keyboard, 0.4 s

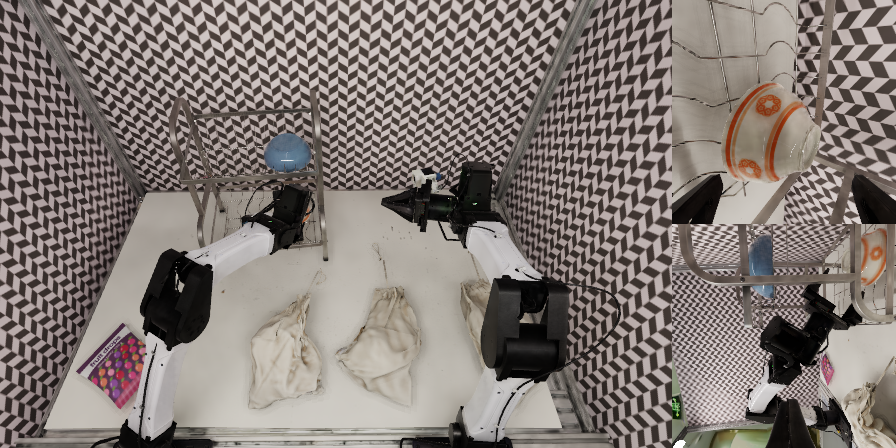R 109 604 554, -96 10 25, 9 99 -5, 0. L -133 768 670, -12 58 81, -7 -81 58, 89. Camera 889, 0 78 63, 100 1 0

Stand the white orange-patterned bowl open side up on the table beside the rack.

L> f1
